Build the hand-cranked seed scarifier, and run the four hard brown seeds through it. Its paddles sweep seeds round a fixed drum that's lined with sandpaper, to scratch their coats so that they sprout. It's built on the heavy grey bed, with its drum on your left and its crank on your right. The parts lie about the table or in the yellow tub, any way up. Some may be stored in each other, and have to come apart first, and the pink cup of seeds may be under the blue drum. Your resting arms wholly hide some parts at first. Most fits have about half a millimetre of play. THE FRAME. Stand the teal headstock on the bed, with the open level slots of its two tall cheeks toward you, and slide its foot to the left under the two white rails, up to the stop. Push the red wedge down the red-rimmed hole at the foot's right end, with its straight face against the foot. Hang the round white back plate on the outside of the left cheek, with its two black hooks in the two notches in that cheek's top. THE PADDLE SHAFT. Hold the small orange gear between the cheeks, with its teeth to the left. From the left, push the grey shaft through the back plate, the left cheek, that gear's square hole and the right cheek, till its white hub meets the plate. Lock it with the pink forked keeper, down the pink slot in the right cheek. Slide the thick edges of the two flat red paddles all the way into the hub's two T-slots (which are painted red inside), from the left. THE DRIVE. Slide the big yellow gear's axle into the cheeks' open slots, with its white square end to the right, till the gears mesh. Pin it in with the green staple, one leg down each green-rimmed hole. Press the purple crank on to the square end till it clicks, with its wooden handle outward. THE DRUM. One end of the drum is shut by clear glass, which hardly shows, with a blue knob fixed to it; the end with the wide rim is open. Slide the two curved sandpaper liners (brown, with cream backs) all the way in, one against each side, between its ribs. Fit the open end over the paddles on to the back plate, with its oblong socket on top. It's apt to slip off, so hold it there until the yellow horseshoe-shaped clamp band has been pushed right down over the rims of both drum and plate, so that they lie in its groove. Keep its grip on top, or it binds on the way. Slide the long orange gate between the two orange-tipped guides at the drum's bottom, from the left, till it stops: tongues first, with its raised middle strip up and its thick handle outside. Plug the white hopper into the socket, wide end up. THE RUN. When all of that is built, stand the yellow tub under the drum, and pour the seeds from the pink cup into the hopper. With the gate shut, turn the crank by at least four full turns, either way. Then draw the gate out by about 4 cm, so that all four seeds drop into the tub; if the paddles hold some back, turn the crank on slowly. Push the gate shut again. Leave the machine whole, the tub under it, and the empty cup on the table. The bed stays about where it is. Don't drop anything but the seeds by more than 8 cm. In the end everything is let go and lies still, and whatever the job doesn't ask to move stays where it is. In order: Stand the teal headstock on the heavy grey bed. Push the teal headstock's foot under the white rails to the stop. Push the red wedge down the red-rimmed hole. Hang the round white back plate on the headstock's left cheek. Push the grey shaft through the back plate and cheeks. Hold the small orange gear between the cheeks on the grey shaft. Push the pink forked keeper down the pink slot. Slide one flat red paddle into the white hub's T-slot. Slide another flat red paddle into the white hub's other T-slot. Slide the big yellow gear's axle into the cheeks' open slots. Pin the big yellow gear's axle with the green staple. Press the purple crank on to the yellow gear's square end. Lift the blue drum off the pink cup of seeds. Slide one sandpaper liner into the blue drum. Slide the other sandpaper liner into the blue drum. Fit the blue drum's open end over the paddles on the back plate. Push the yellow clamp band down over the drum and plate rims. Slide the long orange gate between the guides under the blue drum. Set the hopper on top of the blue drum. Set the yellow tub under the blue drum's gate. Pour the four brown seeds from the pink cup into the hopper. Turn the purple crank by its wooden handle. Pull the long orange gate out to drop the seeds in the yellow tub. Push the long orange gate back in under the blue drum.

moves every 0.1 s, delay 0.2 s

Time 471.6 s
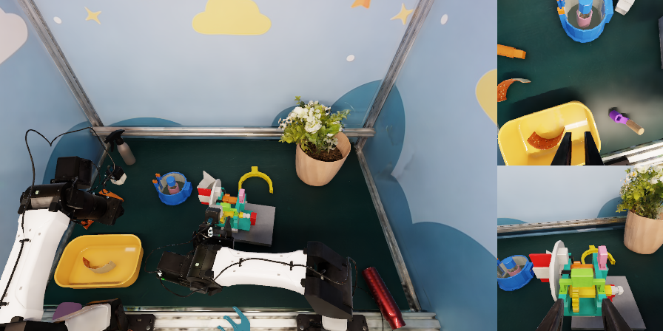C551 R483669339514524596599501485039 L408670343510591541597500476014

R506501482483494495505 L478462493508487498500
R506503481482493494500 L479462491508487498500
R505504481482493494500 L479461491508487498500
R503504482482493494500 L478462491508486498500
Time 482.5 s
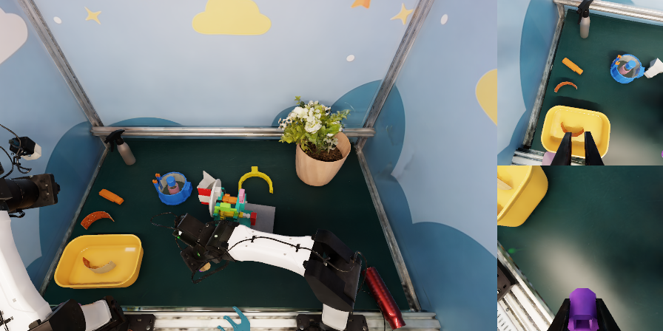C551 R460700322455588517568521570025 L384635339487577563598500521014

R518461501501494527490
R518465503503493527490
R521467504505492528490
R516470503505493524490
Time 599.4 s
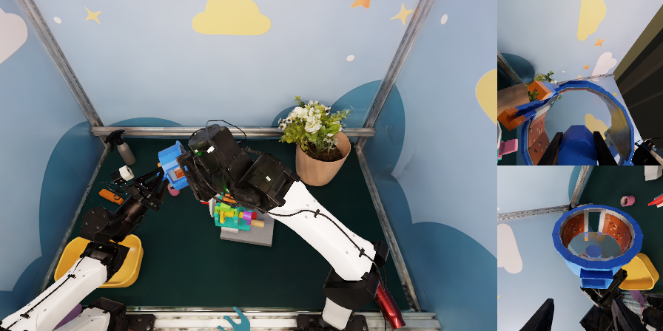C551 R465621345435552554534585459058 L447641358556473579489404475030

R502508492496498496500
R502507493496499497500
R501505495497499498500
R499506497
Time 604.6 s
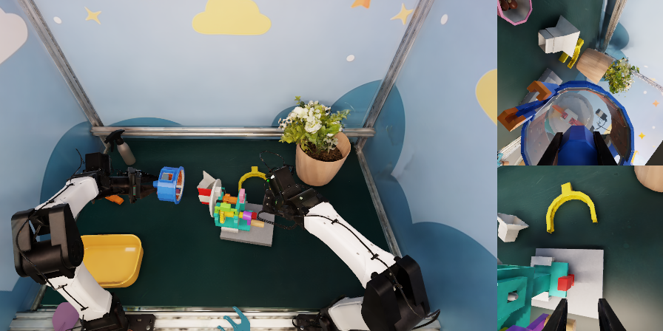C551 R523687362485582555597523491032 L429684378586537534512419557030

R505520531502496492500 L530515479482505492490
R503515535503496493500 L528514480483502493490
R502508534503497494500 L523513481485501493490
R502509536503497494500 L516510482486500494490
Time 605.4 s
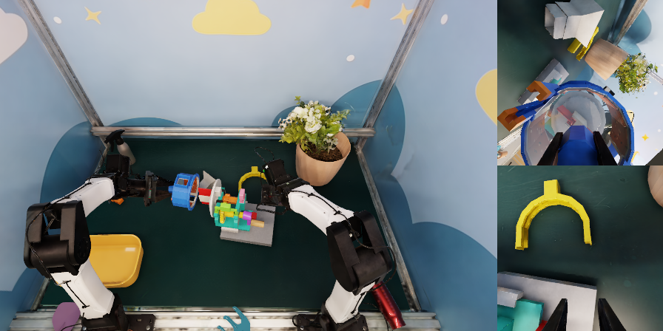C551 R524704380493585552599510498032 L441688376589538525515424563030

R504507527502498495500 L505504481489501494490
R504507522501498495500 L504503483490501494490
R505503515501499496500 L504500487492501495490
R504501514501500496500 L504497492495502496490
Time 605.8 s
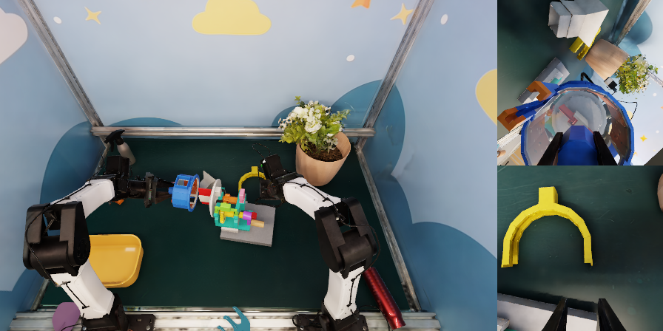C551 R524709388495585552600506501032 L441689375589538525514426566030

R504501512501500497500 L503497494497502497490
R504502513500500497500 L501498496
R505503511500500497500 L501498499
R505503510500500497500
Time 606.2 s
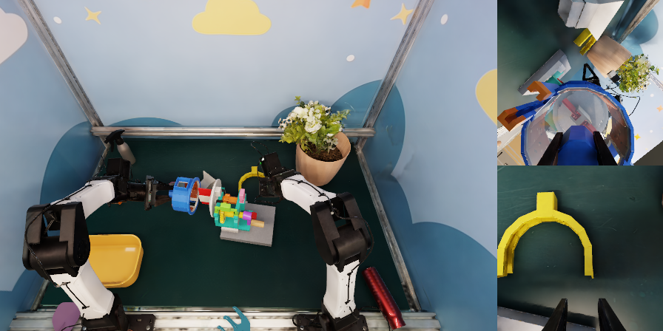C551 R523711392495585552600504502032 L442689372590537522512430571030

R505503509500500497500 L500499502
R505502510500500497500 L499499503
R505501508 L499499503
R505499506 L499499503
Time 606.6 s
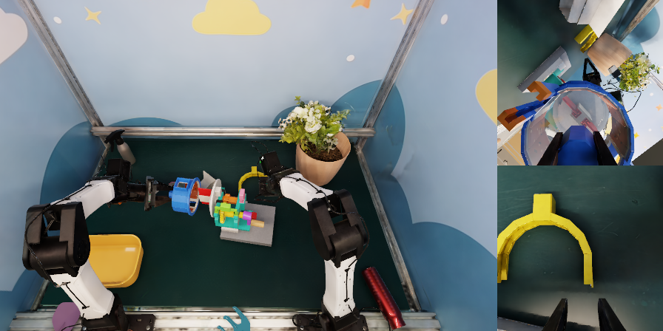C551 R523713394496586551600503503032 L442689371591536521511430571030

R505498503 L500499503
R505498503 L500500502
R505498503
R505498503
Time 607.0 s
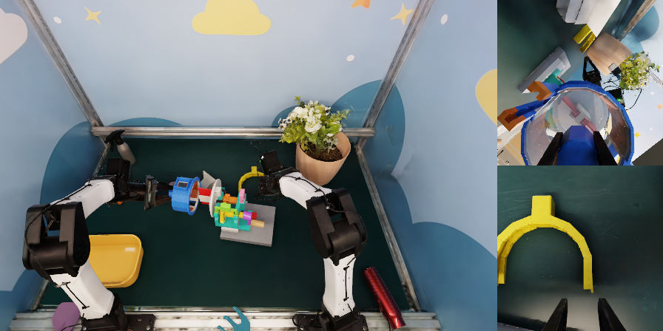C551 R523713395496586551600502504032 L442689372591536521512429570030

R504498502
R503500500
R502502499
R501502498
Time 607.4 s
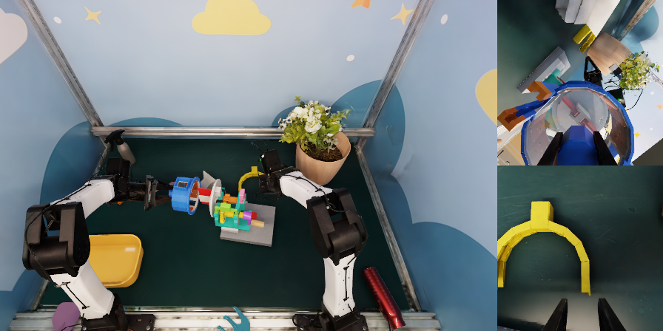C551 R524712397497585553600501503032 L442688372591536521512429570030

R501502498
hold
hold
hold
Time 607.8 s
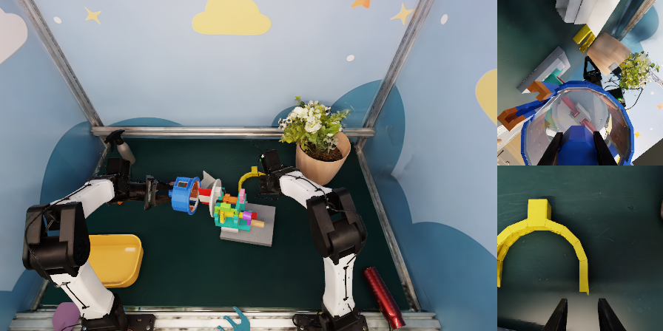C551 R525713396498586552600500503032 L442688372591536521512429570030

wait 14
L503500500
L506500500500499499490
L507500499
L509501497
L509501494
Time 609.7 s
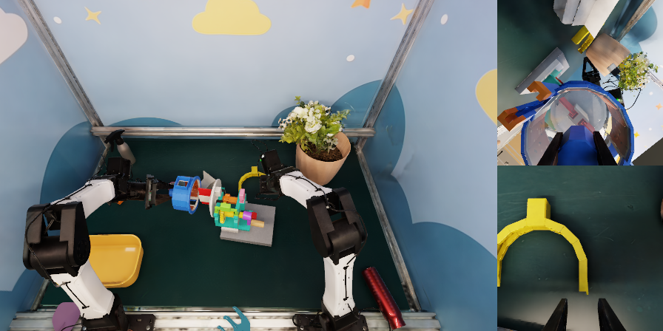C551 R525713396498586551600500503032 L442688373591535522511429570030

L507500494
L504498495
L502497495
L501497495
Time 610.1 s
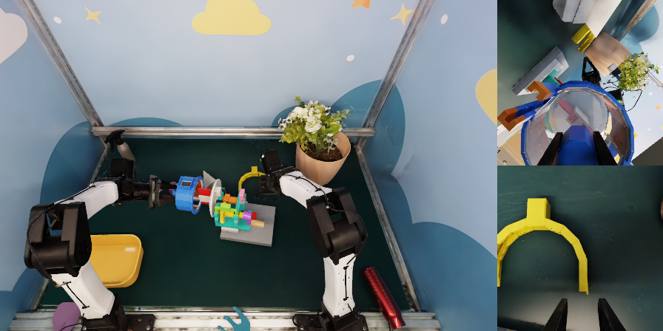C551 R525713396498586551600500503032 L445689373591535521510430571030

L501497494
L501498494
L501497495
L501497497
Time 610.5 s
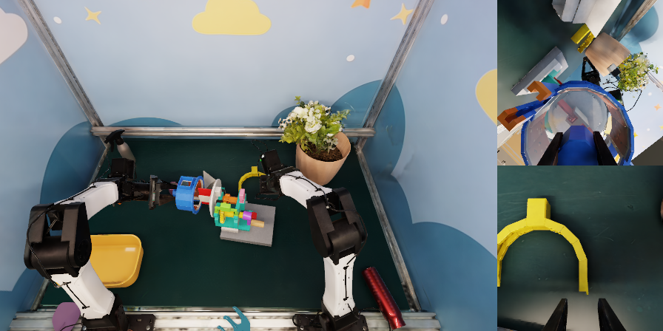C551 R525713396498586551600500503032 L445689373591535521510430571030

hold
hold
L500502500
hold
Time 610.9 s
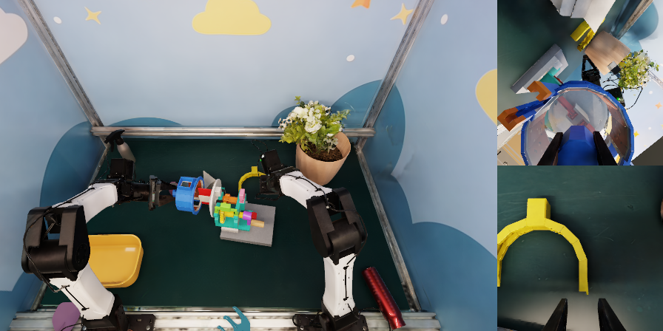C551 R525713396498586551600500503032 L445688372591535522510429570030

hold
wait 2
L502501500
L504500500
L506500499
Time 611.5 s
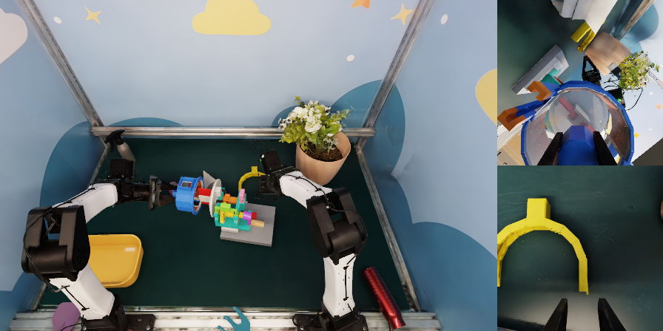C551 R525713396498586551600500503032 L445688372591535522510429570030

L507499499
L507498500
L508498500
L506498501
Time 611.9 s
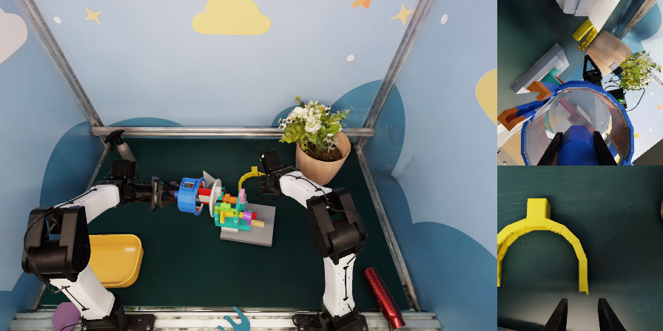C551 R525713396498586551600500503032 L447689371591535521511430571030

L506498501
L506498502
L507498501
L507498501
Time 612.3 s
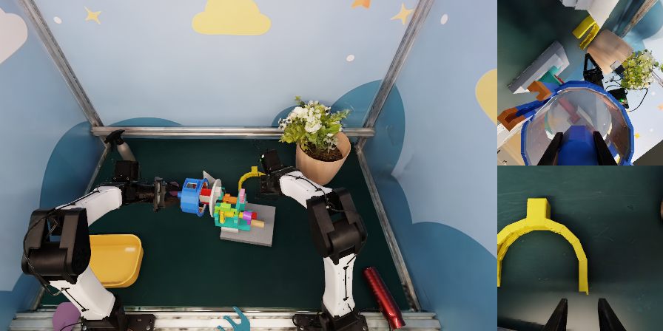C551 R525713396498586551600500503032 L450689370591535521511430571030

L508498502
L507498502
L507498503
L507498502
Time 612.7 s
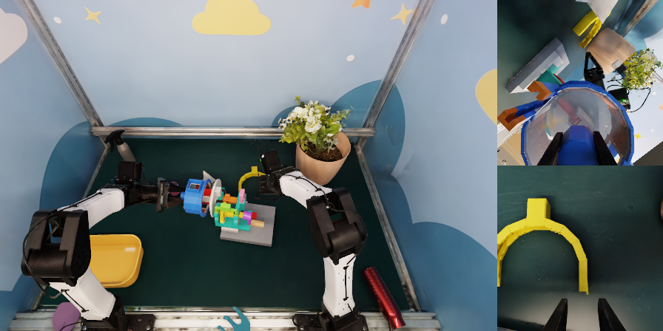C551 R525713396498586551600500503032 L452689370591535521511430571030

L506498503
L507498503
L507498503
L505498503
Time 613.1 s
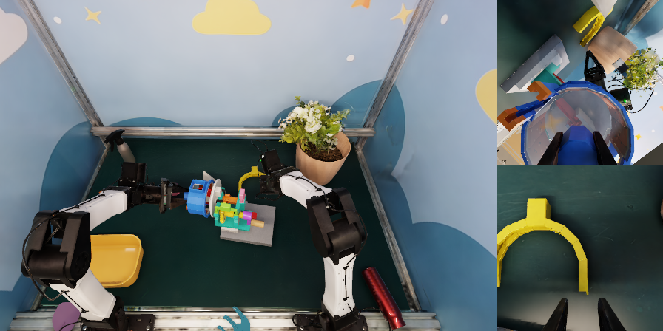C551 R525713396498586551600500503032 L455689369591535520511431571030

L504498503
L503498504503499501490
L504498504503499501490
L504498503503499501490
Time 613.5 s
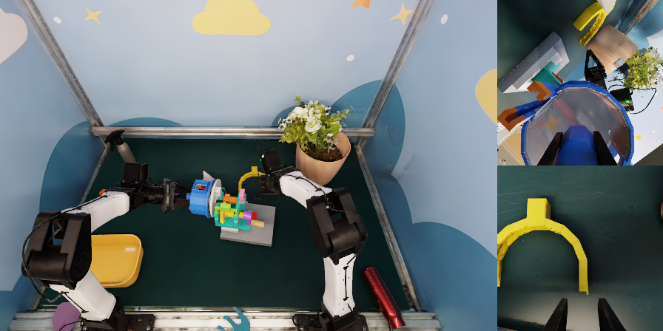C551 R525713396498586551600500503032 L457689369592535520511431571030

L504498503
L505498502
L506498502
L507498502
